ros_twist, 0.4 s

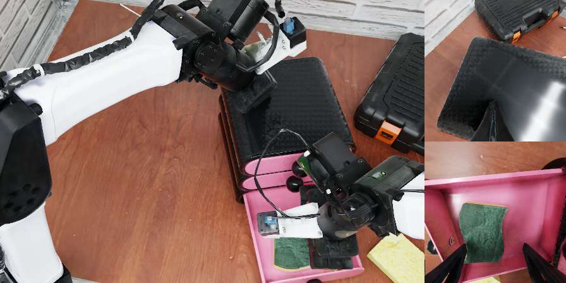R 186 -101 66, 9 18 -98, 96 23 13, 82. L 368 15 201, 37 -50 -79, -80 -60 0, 0. Camera -101 24 766, 53 9 -84, 18 -98 1

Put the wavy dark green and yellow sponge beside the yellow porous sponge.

right_twist: {linear: {x: -0.008, y: 0.000, z: 0.002}, angular: {x: 0.00, y: 0.03, z: -0.04}}
right_gripper: {position: 0.084}
left_twist: {linear: {x: 0.000, y: 0.000, z: -0.001}, angular: {x: 0.00, y: -0.01, z: 0.00}}
left_gripper: {position: 0.000}
